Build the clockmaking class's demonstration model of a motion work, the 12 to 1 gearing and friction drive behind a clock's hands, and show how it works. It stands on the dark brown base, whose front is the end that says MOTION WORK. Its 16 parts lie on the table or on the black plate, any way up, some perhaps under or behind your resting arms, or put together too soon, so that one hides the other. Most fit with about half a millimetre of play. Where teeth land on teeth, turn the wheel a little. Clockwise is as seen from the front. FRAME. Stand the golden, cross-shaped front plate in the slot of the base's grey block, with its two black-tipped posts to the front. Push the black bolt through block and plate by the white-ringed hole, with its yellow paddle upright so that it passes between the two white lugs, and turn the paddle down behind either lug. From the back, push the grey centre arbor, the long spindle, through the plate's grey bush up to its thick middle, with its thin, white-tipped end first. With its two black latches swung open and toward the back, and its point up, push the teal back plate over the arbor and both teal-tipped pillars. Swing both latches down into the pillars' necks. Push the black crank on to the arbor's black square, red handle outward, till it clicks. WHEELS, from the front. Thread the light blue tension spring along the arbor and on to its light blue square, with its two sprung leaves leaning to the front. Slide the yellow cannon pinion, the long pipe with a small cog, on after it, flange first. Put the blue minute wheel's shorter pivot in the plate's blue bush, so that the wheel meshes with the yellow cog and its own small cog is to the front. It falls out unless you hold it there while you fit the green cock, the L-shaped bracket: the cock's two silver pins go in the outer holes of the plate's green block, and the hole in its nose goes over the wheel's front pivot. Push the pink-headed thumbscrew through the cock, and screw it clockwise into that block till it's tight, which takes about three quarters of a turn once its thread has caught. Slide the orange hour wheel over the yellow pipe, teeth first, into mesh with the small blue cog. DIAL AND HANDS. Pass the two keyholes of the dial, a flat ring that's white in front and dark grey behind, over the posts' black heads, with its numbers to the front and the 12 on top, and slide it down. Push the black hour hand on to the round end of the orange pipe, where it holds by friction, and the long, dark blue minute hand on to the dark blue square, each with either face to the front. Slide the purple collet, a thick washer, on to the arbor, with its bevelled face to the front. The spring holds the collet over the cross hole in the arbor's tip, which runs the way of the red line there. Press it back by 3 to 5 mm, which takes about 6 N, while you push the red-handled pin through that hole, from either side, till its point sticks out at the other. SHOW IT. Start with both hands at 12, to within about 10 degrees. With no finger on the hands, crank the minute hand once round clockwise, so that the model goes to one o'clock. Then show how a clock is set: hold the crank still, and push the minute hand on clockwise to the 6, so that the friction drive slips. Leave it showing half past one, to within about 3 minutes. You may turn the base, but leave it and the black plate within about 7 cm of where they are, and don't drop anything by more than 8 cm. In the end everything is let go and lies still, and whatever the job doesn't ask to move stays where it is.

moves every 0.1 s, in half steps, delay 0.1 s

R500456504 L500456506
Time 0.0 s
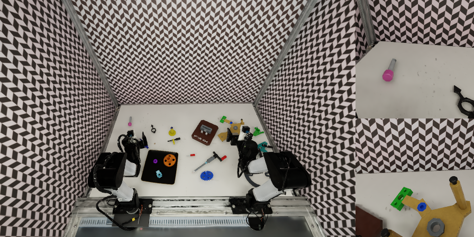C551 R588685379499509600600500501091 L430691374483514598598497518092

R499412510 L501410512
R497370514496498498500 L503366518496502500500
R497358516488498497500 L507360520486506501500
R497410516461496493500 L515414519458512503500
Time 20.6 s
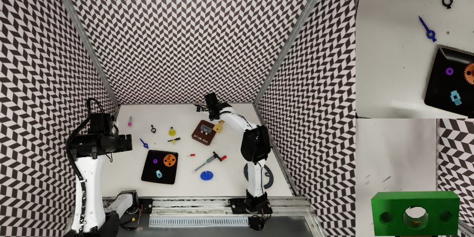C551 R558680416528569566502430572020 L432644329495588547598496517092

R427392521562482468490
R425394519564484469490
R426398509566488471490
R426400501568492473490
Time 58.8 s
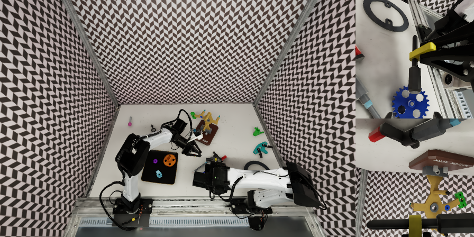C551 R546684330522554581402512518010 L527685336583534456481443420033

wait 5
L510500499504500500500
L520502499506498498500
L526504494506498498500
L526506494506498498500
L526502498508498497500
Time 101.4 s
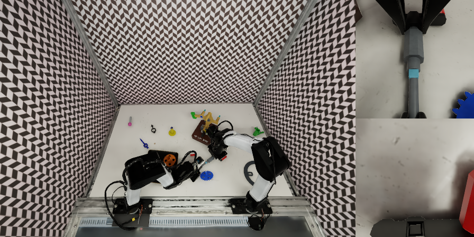C551 R554716346500600501558501418021 L531716331573549548557496418008

R500500498498500500480 L498502498500500502492
R500500498500500500480 L498502498500500502492
L498502498500500500492
hold
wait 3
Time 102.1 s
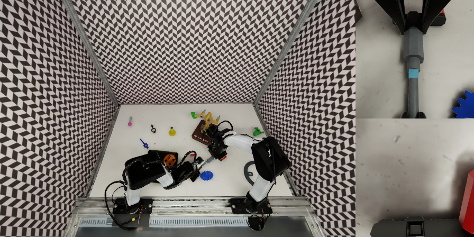C551 R554716346500600501558501418021 L530716331573549548556496418008

R504502498498500498490
R506506496
R508508495496500496490 L498504498498500502492
R510512493496500494490 L496508498
R510510493496500494490 L494510496498500504492
R510510493496500496490 L492512495496500506492
R510510493496500496490 L489514493496500506492
R510510493496500496490 L487516491496500506492
R510510493496500496490 L485516489496500506492
R510510493496500494490 L481516489496500506492
R510510493496500494490 L479514487496500506492
R512512495496500494490 L479512487496500506492
R514512497496502494490 L479510485496500506492
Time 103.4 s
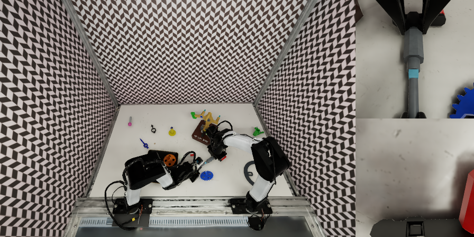C551 R554716346499600501558501419021 L530717331573549548556496418008

R516512497498502494490 L477508486496500504492
R516512497498502494490 L475506484
R518512499497502492490 L475504484
R522512500497502490490 L473504484
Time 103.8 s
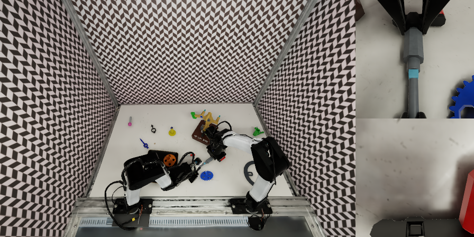C551 R552716345497600500559502419021 L528716330573548548556496417008

R526512502499502490490 L473502482498498502492
R526508506501502490490 L471502480
R531506510501502490490 L471502480
R535506514503504488490 L475502482
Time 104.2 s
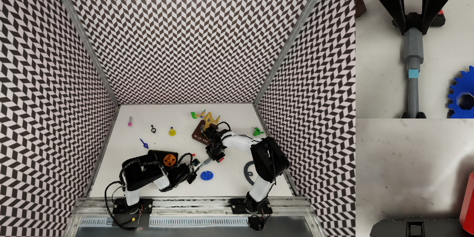C551 R549716343494600498560502420021 L525716328573548548556497417008

R537504517505504486490 L473504482
R540502521507504485490 L473506480
R540500523509504485490 L471506480496498504492
R542502525509504483490 L475504482
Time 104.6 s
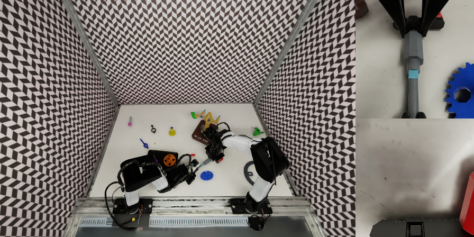C551 R548716342491600496560502420021 L524715327574547549556497417008

R546502527509504481490 L479508483496500504492
R548502529511504481490 L481508487496500506492
R550502529511504479490 L483508487496500506492
R550502531511504479490 L483510487496500506492
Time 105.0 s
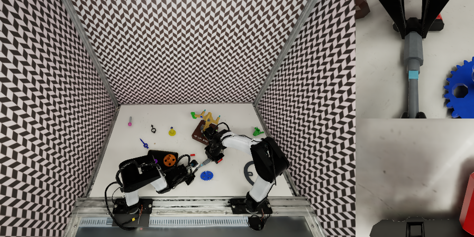C551 R547716342490599496560502420021 L524715327574547549556496417008

R550502531511504479490 L481512487494500506492
R552502530513504479490 L481514487494500506492
R552502530513504479490 L481514487494500506492
R552502530513504479490 L481514487496500506492
R552502530513504479490 L481514487494500506492
R552502530513504479490 L481514487496500506492
R552502530513504479490 L481514487496500506492
R552502530513504479490 L481514487494500506492
R552502530512504477490 L483512487494500506492
R500500500500500500490 L500500500500500500492
L500500500
hold
R506500504
R506500504500502500517
R504500504500500500517
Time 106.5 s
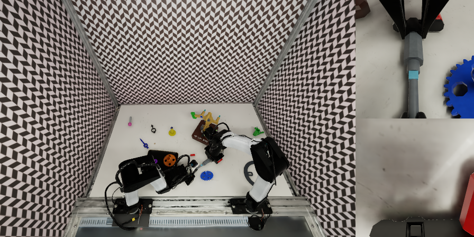C551 R547716342490599495560502420022 L523715327574546549556496417008

R502500502500500498515
R504500504
R504500504
R504500504
R502500504
R502500502
R502500504
R502500504
R502498504
R502498502
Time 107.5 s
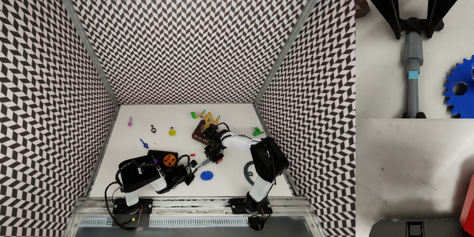C551 R547716342490599495560502420037 L523715327574547548556496417008

R502498504
R502500502
R502498502
R497484490500502498500
R491472481498504496500
R490472479498504496500
R483464481
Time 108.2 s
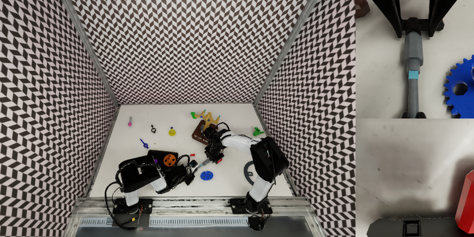C551 R548715341494600494558499419037 L523715327574547548556496417008

R473460484500500506500
R465456486503498510500
R465458486503498512500
R467460486503498512500
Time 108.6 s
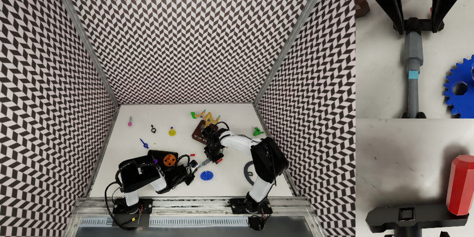C551 R547713340496600494558497419037 L523715327574547548556496417008

R467462488503498514500
R467462488503498514500
R465462488505498514500
R465464488503498514500
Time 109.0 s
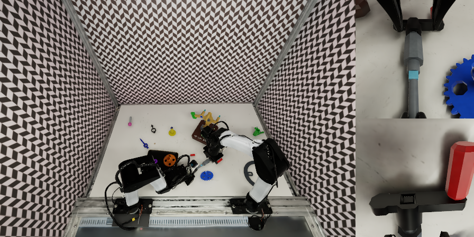C551 R546710339496600494559498419037 L523715327574547548556496417008

R469468490503498514500
R473474492503498512500
R475476492503498512500
R475476492503498512500
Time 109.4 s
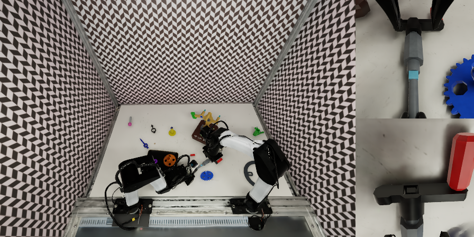C551 R545709339496600495559499419037 L523715327574547548556496417008

R475476492501498514500
R477478492501498512500
R483486493499500510500
R488496495498500506500
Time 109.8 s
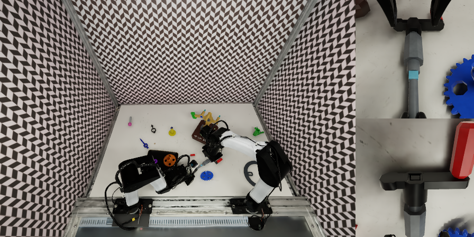C551 R542706339491600497560503420037 L523715327574547548556496417008

R494500496
hold
hold
hold
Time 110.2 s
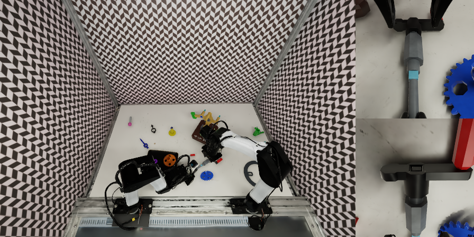C551 R541706338490599496559503420037 L523715327574547548556496417008

hold
R494474523511494509500 L494474500493512490492
R485446543521488517500 L486448499487524481492
R485422565534482524500 L475424494482536473492
R488412579542478527500 L471410484482544467492
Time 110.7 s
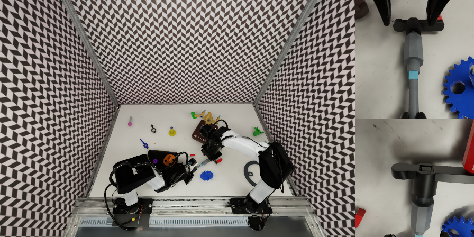C551 R539700341484599502562512423037 L520710329578546543553489416008

R500412582544476525500 L466418470486554467492
R504416582546474523500 L455432459488562471492
R503420572544472521500 L441450456490564473492
R503424564542470521500 L433456455494566472492
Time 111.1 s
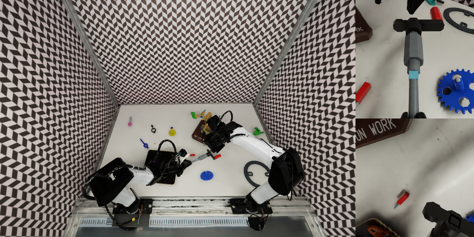C551 R541688352472594519566533432037 L512698331590536525535476410008

R500438550533474518500 L449464454498558476492
R499450536527470520500 L449460454504556472492
R498456526524468522500 L445448458508552465492
R498462522522468521500 L446444468509546463492
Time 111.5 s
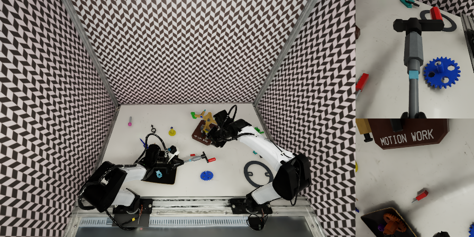C551 R542681356461589525569546444037 L501695329596527507516469406008

R495468510518466525500 L454442495513540461492
R492478501514464527500 L465440518515540459492
R492484497512468525500 L474448528515534463492
R493492490510470525500 L495466538518528473492
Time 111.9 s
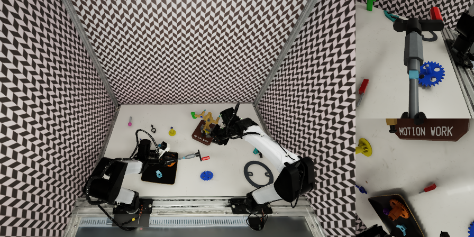C551 R542677356449583523570556455037 L494691334599513498502467406008

R491496485508470528500 L515482541519522479492
R493498482506470528500 L526498556517518485492
R491496489506476524500 L521500543513512489492
R491494483506474530500 L513486519515512491492
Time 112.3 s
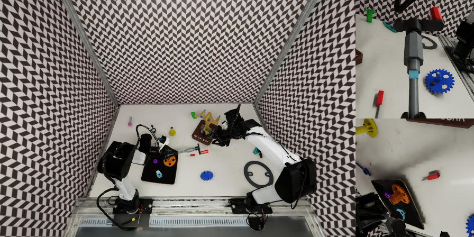C551 R542677353438577516568563463037 L497693344600507493496468405008

R492494472505470538500 L506478500515510491492
R496492468503470546500 L501484492512510493492
R494482466506468552500 L501490490510510493492
R490472467510470555500 L499494490508510495492
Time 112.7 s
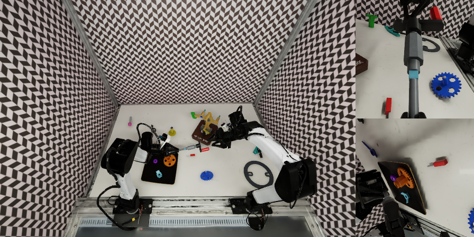C551 R542677349425565507560573468037 L498691345600506493495472404008

R488468467512472557500 L499494490506510496492
R488474475511480545500 L499494492506508496492
R483478485512486533500 L500496494504506498492
R479484493514490525500
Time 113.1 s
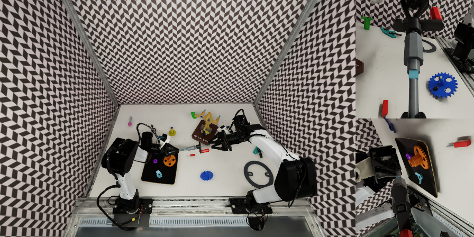C551 R541675345413549500547584473037 L498691344599504489491474404008

R480488497514492521500
R480494499511494517500
R478496498509496515500
R476496498507496516500
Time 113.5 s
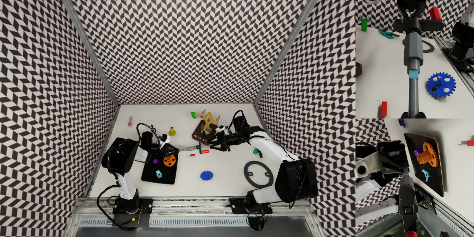C551 R539675345411545500543587476037 L498690344599504488490475404008

R482494499507496514500
R488492503507496512500
R494494502505498510500
R494496500505498510500
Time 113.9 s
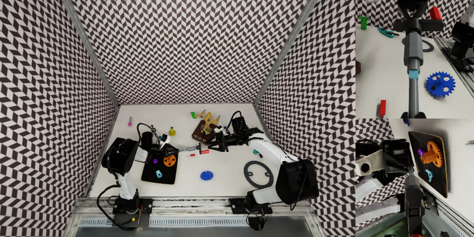C551 R537674345409542501541588478037 L498691344599504488490474404008

R496498498505498508500 L500496502
R496498498505496508500 L500496502
R496496498504496506500
R498496500504498506500
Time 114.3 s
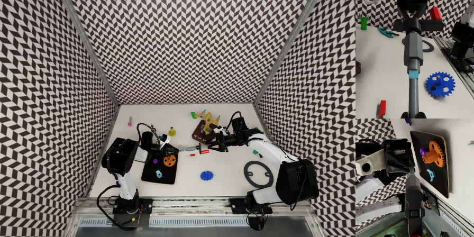C551 R537674345408540500539589478037 L498691344599504488490474404008

hold
hold
hold
hold
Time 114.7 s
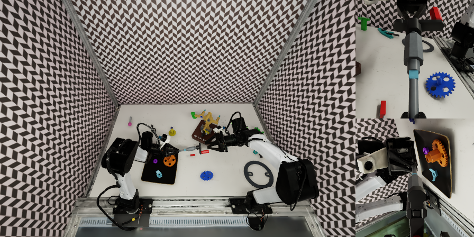C551 R536674345408538500538590479037 L498690344599504488490474404008

hold
R500500500
R498500498500498500500
R498502496
R498502496
R498502496
R498502496
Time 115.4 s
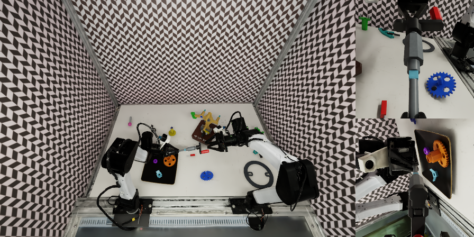C551 R536674344408538500538591481037 L498691344599504489490474404008

R498502496
R498502496
R498502498
R498502498
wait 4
R492504503
R484506507500502500500
R480508507
R481512509
R481514511
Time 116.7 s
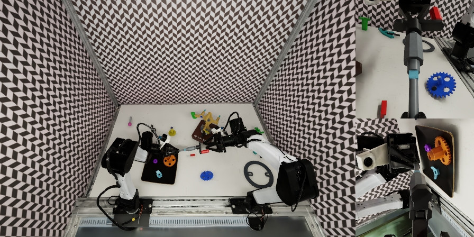C551 R533674343407537498537591481037 L498691344599504489490474404008

R481514513500506500500
R481516515500506498500
R483516517500508498500
R481516517500508496500
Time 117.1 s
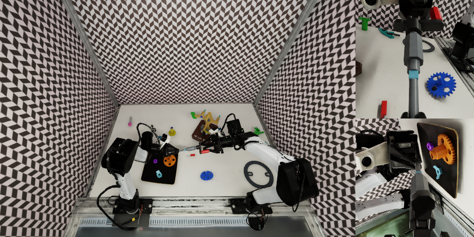C551 R530675343407536497535591480037 L498690344599504489490474404008

R481520517500508496500
R483520517500508496500
R483520517502508496500
R487518519502508496500
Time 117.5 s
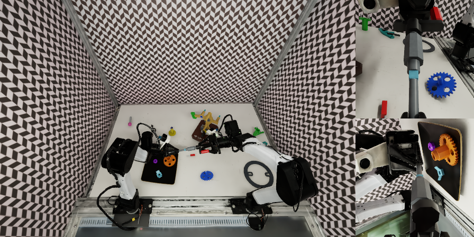C551 R527677343407535496535591479037 L498690344599504489490475404008

R489518517502506496500
R489520515500506496500
R491522513500506496500
R493518513500506496500
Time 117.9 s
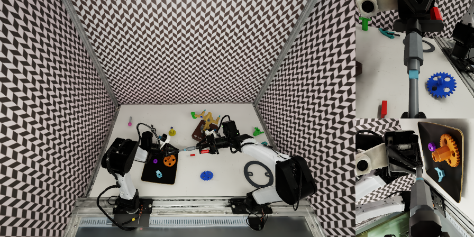C551 R525678342406535496535591479037 L498690344599504489490475404008

R497514516502508496500
R499512516502508496500
R501512516502508494500
R501512514502506494500
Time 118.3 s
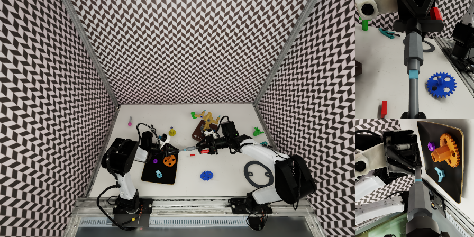C551 R524678342406535496535591479037 L498690344599504489490475404008

R501512514502506494500
R501510512500506496500
R501506510
R500502506
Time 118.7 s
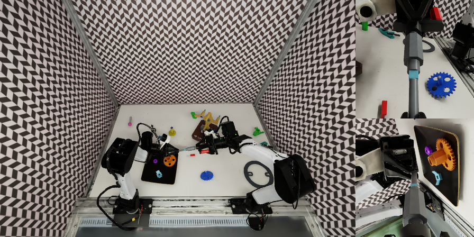C551 R524679344407537498537590478037 L498690344599504489490475404008

hold
hold
hold
hold
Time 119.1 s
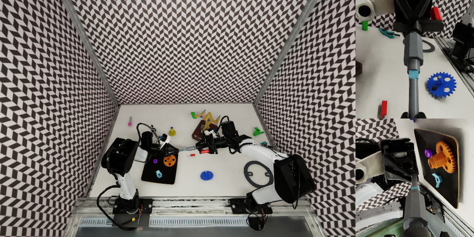C551 R524680344407537499537590478037 L498690344599504489490475404008

R500500498500500500463
R500500498500500500463
R500500498500498500480
R500500498500498500480
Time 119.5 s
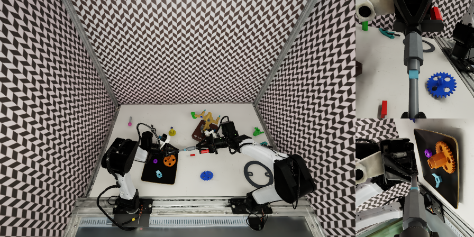C551 R524680344407537499537590478021 L498690344599504489490475404008

R500500498500498500480
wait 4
R502498500 L500502500
R502498502500502500490 L498504500498498500492
R502498504 L498506500496498500492
